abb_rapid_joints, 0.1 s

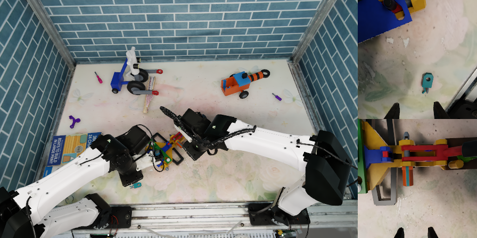R joints 55 94 68 -46 5 12, 217 -16 99, 25 21 -95, 67 -75 1, 25. L joints -40 65 42 -63 1 27, 130 190 75, 4 -6 -100, -92 -39 -2, 38. Camera -100 31 833, 51 0 -86, -2 -100 -1
T_ROB_R: MoveAbsJ [55.1,93.9,68.1,-45.7,4.8,12.3], vmax, fine, tool0;
T_ROB_R: g_MoveTo 25.2;
T_ROB_L: MoveAbsJ [-39.9,64.8,42.2,-63.0,0.9,26.9], vmax, fine, tool0;
T_ROB_L: g_MoveTo 38.3;

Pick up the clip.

T_ROB_R: MoveAbsJ [55.2,93.3,68.0,-45.8,5.0,12.4], vmax, fine, tool0;
T_ROB_R: g_MoveTo 24.6;
T_ROB_L: MoveAbsJ [-41.4,64.1,40.1,-64.8,0.8,29.1], vmax, fine, tool0;
T_ROB_L: g_MoveTo 38.6;
